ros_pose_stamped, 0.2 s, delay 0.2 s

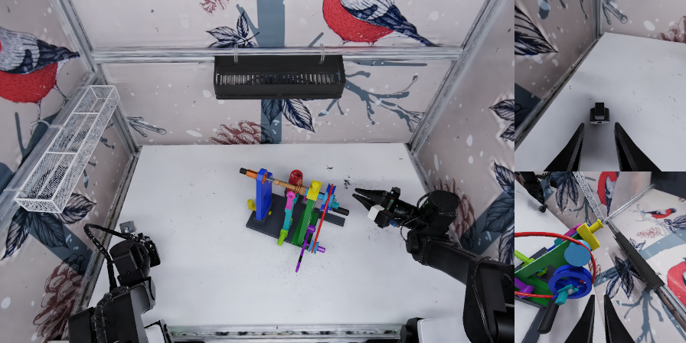R 338 -202 235, 53 85 0, 47 -29 83, 13. L 284 418 65, 81 30 -51, 34 -94 -1, 39. Camera -126 71 876, 65 0 -76, -1 -100 0
right_pose: {position: {x: 0.3378, y: -0.2022, z: 0.2351}, orientation: {x: -0.383, y: -0.594, z: -0.707, w: 0.008}}
right_gripper: {position: 0.0134}
left_pose: {position: {x: 0.2842, y: 0.4181, z: 0.0652}, orientation: {x: -0.856, y: -0.146, z: -0.488, w: 0.090}}
left_gripper: {position: 0.0391}

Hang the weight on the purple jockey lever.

right_pose: {position: {x: 0.3379, y: -0.2022, z: 0.2351}, orientation: {x: -0.384, y: -0.594, z: -0.707, w: 0.009}}
right_gripper: {position: 0.0130}
left_pose: {position: {x: 0.2874, y: 0.4177, z: 0.0641}, orientation: {x: -0.852, y: -0.145, z: -0.496, w: 0.090}}
left_gripper: {position: 0.0397}
